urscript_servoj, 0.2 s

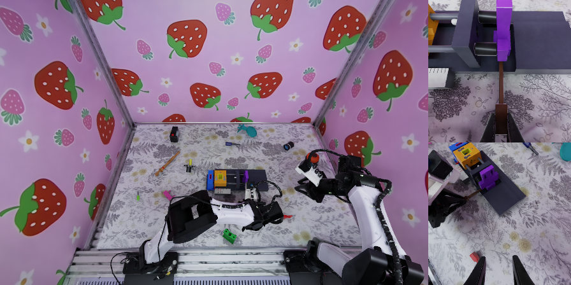R joints -19 62 53 -63 -39 -63, 233 -273 182, 42 53 -74, 78 -63 -1, 29. L joints -74 123 80 -31 -43 -66, 232 -85 37, 70 -1 -71, -2 -100 0, 12. Camera -123 66 883, 64 0 -77, -1 -100 0
servoj([-0.3229, 1.0846, 0.9186, -1.1056, -0.6818, -1.1072]) # right
rq_move(175) # right
servoj([-1.2835, 2.1423, 1.3998, -0.5399, -0.7431, -1.1480]) # left
rq_move(222) # left

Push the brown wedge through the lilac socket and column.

servoj([-0.3229, 1.0846, 0.9186, -1.1056, -0.6810, -1.1072]) # right
rq_move(173) # right
servoj([-1.2781, 2.1447, 1.3997, -0.5338, -0.7350, -1.1404]) # left
rq_move(255) # left
